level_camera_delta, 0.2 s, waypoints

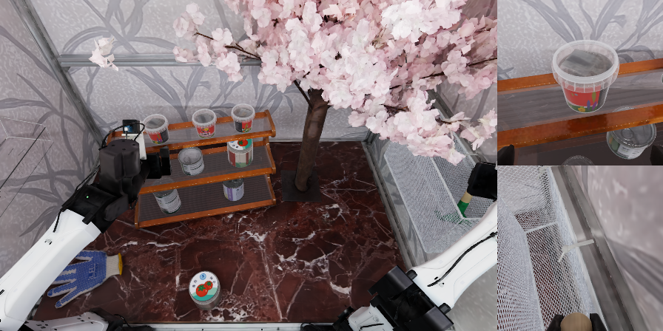R 505 483 372, 28 59 75, 95 -7 -30, 20. L -268 544 497, -5 35 93, 100 3 4, 93. Camera 887, 0 77 63, 100 0 0

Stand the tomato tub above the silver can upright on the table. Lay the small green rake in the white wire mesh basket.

R498520496486500504495 L504498502501502496501
